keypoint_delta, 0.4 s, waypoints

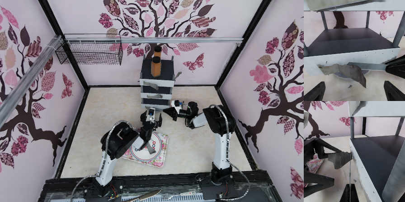R 107 776 540, -97 8 24, 24 1 97, 2. L 25 779 517, 23 12 97, 97 1 -23, 93. Camera 870, 2 78 63, 100 -2 0

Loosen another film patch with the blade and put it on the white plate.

R499501489501503502498503493 L500501500503500498495499500
